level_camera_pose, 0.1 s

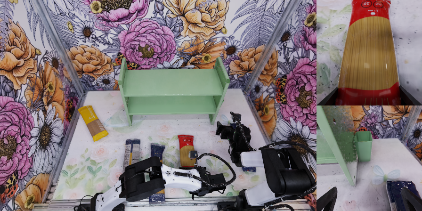R 368 784 530, 6 31 95, 100 1 -7, 94. L 151 867 321, -5 73 68, 100 5 2, 80. Camera 894, 0 77 64, 100 0 0
R592696383506531595600501493094 L538717330495573568600505502080

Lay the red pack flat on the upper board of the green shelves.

L536691332498570572600500502039
